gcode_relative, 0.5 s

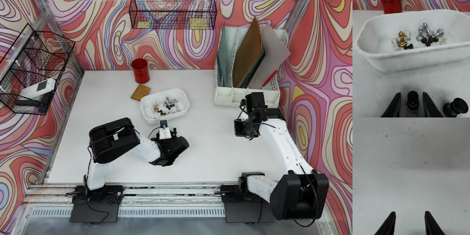R 228 -299 136, 33 0 -94, 0 -100 0, 37. L 289 38 36, 92 14 -37, 15 -99 0, 30. Camera -196 -28 879, 56 1 -83, 0 -100 -1

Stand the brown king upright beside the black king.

T1 G91 G1 X0.0 Y0.0 Z0.0 A0.0 B0.0 C0.0 S37.4
T2 G91 G1 X-23.3 Y10.6 Z39.4 A-1.0 B7.1 C-0.3 S31.5
